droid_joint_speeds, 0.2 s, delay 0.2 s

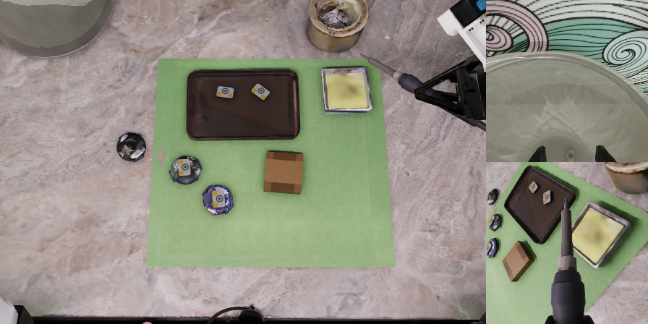R joints -11 105 72 -55 -51 -43, 350 -240 124, 18 76 -63, 60 -59 -54, 18. L joints 1 109 111 -32 0 0, 557 301 333, 87 0 -49, 0 -100 0, 36. Camera 0 5 859, 32 1 -95, 0 -100 -1

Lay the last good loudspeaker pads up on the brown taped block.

[0.00, 0.00, 0.00, 0.00, 0.00, 0.00, 1.00, -0.28, 0.02, 0.26, -0.52, -0.19, -0.12, 0.54]
